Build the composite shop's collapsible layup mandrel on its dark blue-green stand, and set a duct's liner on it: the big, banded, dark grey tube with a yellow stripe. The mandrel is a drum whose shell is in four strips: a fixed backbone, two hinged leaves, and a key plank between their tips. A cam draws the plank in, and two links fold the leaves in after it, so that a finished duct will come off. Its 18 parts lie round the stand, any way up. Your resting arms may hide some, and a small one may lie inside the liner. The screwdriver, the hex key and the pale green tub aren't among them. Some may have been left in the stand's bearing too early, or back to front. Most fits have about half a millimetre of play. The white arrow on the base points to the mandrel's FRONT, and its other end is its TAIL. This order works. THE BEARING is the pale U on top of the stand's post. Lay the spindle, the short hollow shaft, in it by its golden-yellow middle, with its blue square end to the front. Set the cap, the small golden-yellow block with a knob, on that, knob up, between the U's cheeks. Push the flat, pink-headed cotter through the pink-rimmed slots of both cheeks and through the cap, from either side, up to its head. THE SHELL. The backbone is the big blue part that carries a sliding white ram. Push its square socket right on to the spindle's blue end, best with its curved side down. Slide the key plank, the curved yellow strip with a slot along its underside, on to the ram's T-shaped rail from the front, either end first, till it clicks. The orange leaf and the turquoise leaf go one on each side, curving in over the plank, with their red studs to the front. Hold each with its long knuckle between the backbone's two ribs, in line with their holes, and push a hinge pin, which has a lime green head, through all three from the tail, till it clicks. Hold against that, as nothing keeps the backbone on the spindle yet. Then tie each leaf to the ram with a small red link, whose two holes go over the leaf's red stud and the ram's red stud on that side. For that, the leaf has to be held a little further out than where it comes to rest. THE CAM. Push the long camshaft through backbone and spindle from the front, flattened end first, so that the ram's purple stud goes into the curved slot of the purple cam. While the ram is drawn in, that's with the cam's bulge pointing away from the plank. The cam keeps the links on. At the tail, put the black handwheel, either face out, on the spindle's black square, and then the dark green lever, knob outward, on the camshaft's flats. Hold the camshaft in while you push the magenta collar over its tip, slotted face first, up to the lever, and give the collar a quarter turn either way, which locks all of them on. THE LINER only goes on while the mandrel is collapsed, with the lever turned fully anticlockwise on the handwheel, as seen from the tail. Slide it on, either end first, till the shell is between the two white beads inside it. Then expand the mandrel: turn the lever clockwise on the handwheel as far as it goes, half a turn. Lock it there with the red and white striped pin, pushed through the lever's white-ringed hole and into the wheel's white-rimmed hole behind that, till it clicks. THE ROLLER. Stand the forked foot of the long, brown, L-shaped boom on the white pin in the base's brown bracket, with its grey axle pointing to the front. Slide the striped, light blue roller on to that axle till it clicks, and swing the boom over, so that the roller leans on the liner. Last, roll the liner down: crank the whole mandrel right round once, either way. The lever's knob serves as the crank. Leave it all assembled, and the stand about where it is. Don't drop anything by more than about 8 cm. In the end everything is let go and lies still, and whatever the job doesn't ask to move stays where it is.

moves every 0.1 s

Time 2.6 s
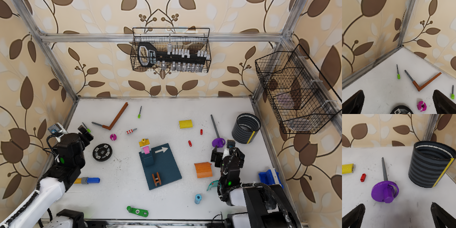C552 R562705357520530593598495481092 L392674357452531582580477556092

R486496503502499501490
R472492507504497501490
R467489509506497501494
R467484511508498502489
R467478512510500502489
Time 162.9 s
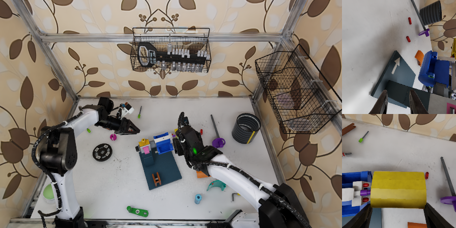C552 R512686358487563576597494522071 L457700375583556499552422465028

R486502496499497501490
R486502496498496501490
R486502497498495501490
R486502497498495501490
R486502497498495501490
R486502497498495501490
R486502497498494501490
R486502497498494501490
R486503497498494501490
R486502497498494501490
R486503497498494501490
R486502497498494501490
R486502497498494501490
R484503496497490502490
R482504495496485503490
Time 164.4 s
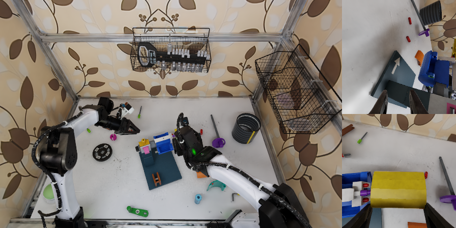C552 R512686358488563577598494520071 L457700375583556499552422465028

R484505496496484504490
R487505496495484504490
R486504495496486504490
R486503494497488504490
R486503494498490504490
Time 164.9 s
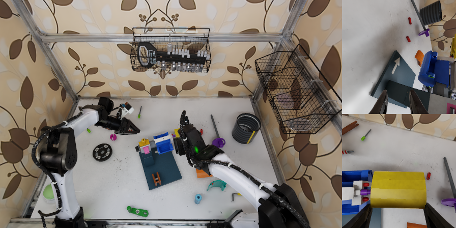C552 R512686359483565574596495526071 L457700375583556499552422465028

R486502494498490504490
R486503494498490504490
R486502493498490503490
R486502493498491503490
R486502493498491503490
R486502493498491503490
R486502493498491504490
R486502493498491504490
R486502493498491503490
R486503493498491503490
R486503493498491504490
R486503493498491504490
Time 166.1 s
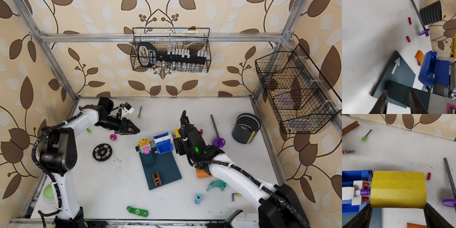C552 R512686359483565574596495527071 L457700375583556499552422465028

R486503493498491504490
R486503493497491504490
R486503493497491504490
R486503493497491504490
R486503493497491504490
R486503493497491504490
R486503493497491504490
R486503493497491504490
R486503493497491504490
R486503493497491504490
R486503493497491504490
R486503493497491504490
R486503493497491504490
R486503493497491504490
R486503493497491504490
R486503493497491504490
R486503493497491504490
R486503493497491504490
R486503493497491504490
R486503493497491504490
R486503493497491504490
R486503493497491504490
R486503493497491504490
R486503493497491504490
R486503493497491504490
R486503493497491504490
R486503493497491504490
R486503493497491504490
R485502493497491504490
R484502493497491504490
R484502492497491504490
R484502492497491504490
R484502492497491504490
R483503492497491504490
R483503492497491504490
R483503492497491504490
R482503492497491504490
R482503492497491504490
R482503492497491504490
R481504492497491504490
R481504492497491504490
R481503492497491504490
R481503491497491504490
R481502490497491504490
R480502491497491504490
R480502492497491504490
R479503493497491504490
R479503494497491504490
R479504493498491504490
R478505493497491504490
R478505493498491504490
R478505493497491504490
R479505492497491504490
R479505492497491504490
R479505492498491504490
R479504492498491504490
R479505491497491504490
R479505491497491504490
R479506490498490504490
R478506490498490504490
R479506490498490503490
R479505490497490503490
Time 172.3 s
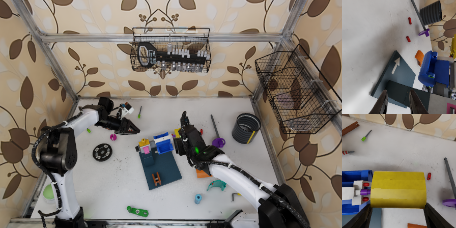C552 R512687359483564575596496526071 L457700375583556499552422465028

R479505489497490503490
R479505489497490503490
R479505489497490503490
R479505489497490503490
R479505489497490503490
R479505490497490503490
R479505489497490503490
R479505489497490503490
R479505490497490503490
R479505490497490503490
R479505490497490504490
R500500500500500500490
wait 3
R496500498
R493500497
R490500496
R488500496
R487501496
R487501496499497501490
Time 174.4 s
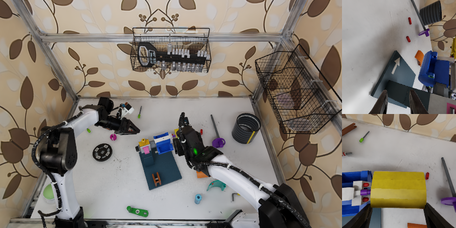C552 R512686359486563576597494523071 L457700375583556499552422465028

R487502497498496501490
R487502497498496501490
R487502497498495501490
R487502497498495501490
R487502497498495501490
R487502497498495501490
R487502497498495501490
R487502497498495501490
R487502497498495501490
R487502497498495501490
R487502497498495501490
R487502497498495501490
R489502498498495501490
R492502499498494501490
R495502500498494501490
R497502501498495501490
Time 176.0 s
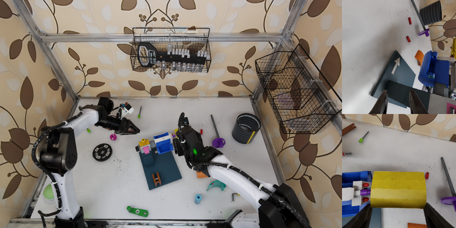C552 R512686358486563576597494523071 L457700375583556499552422465028

R498502501498495501490
R498501501499495501490
R498501500499496501490
R498501500499496500490
R498501500499497500490
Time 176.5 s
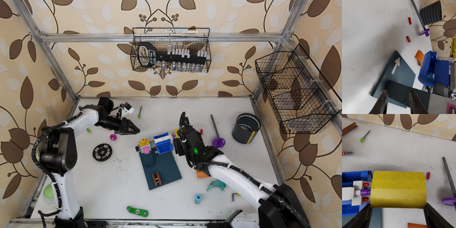C552 R512687359484564575597495524071 L457700375583556499552422465028

R498501500499497500490
R498501500499497500490
R498501500499497500490
R498501500499497500490
R498501500499497500490
R498501500499497500490
R498501500499497500490
R498501500499497500490
R498501500499497500490
R498502501499497501490
R498504502500496501490
R500505502499496501490
R502507503499496500490
R504505503499497500490
R513502507
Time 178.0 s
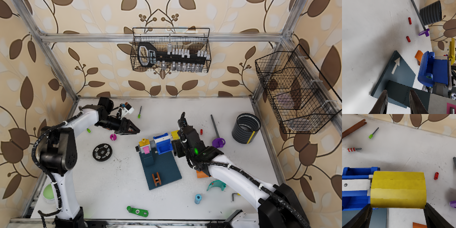C552 R509688357476566572595499532071 L457700375583556499552422465028

R520499509502505497490
R522497509502505496490
R522493509503506496490
R527488512504509495490
R527488513505511495490
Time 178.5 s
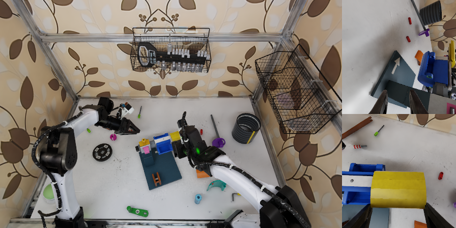C552 R508688355472567568593501537071 L457700375583556499552422465028

R526488515505511495490
R525488517506512496490
R525488517506512496490
R525488518506512496490
R525488518506512496490
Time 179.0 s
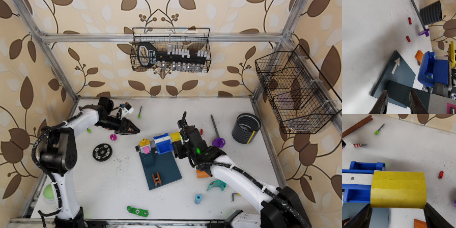C552 R509688355472568568593502537071 L457700375583556499552422465028

R523488516506511496490
R520489514506510496490
R515492510505508496490
R511494507504506497490
R508496505503504497490
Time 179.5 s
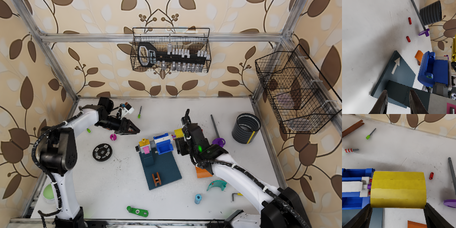C552 R513686358478566572595498530071 L457700375583556499552422465028

R505497504502503498490
R502498502
hold
hold
hold
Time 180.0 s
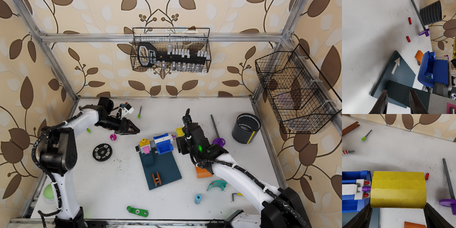C552 R514685359481565574596496528071 L457700375583556499552422465028

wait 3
R494503498496495502490
R490505497492491503490
R490505497492491503490
R490507497492492502490
R490512497492494501490
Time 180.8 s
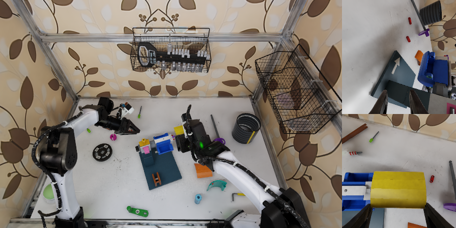C552 R512683359474566570594501534071 L457700375583556499552422465028

R490514496493495500490
R491513497495497499490
R492513496496498499490
R493512497496498499490
R493513497497498499490
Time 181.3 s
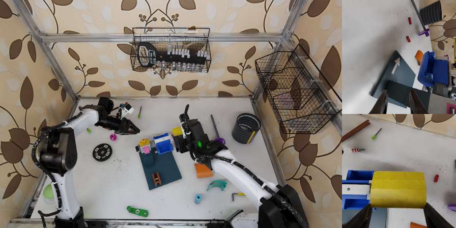C552 R510684359473568568593502536071 L457700375583556499552422465028

R494514497497499499490
R494513497497499499490
R496512498497499499490
R497512498497500499490
R498511498
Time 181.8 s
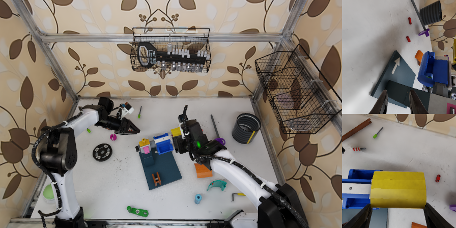C552 R509685359472568568593502537071 L457700375583556499552422465028

R498511498
R498510499
R499507499
R500505499
R501503499
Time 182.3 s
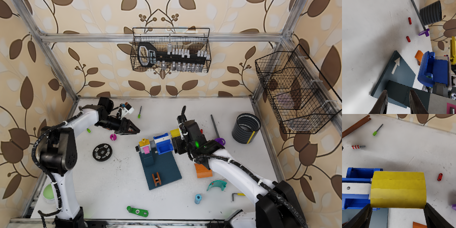C552 R508687359472570566593502537071 L457700375583556499552422465028

R501503499
R501503498
R501502499
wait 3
R500500500
hold
R500501499
R499501499
hold
R499501500
hold
R499501500
R498502500
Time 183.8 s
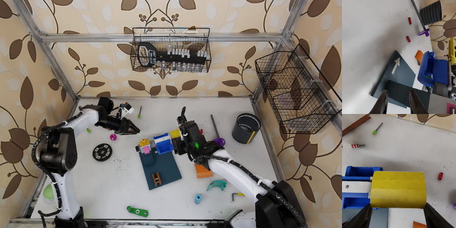C552 R508688358473570566593502537071 L457700375583556499552422465028

R498502500
R499502500
R499502500
R499502500
hold
